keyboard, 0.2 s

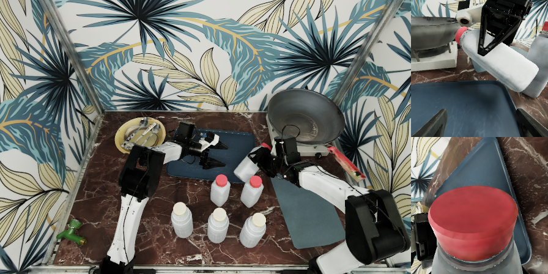R 198 777 491, -44 69 58, 67 68 -30, 48. L 79 799 524, 97 14 -18, -18 -1 -98, 81. Camera 884, 1 79 61, 100 -1 0

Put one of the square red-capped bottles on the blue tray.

R> a3 f1 w1 i5 q5 l1 x43
